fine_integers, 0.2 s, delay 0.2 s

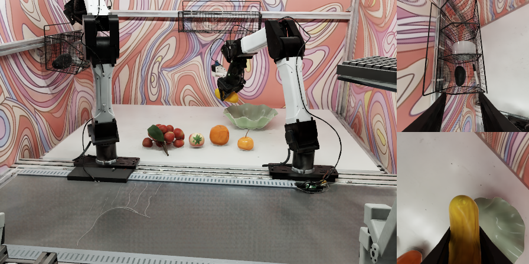R 432 -55 132, 45 25 -86, 68 -72 14, 42. L 244 453 415, 61 43 -67, -3 -82 -56, 56. Camera -1072 -108 503, 94 10 -33, 11 -99 0
43167,-5503,13174,-27383,-11478,-8219,4173,24421,45307,41471,-24351,2939,-8143,5644

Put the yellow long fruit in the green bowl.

45233,-11068,12511,-28158,-9761,-8739,0,24421,45307,41471,-24360,2941,-8147,5758
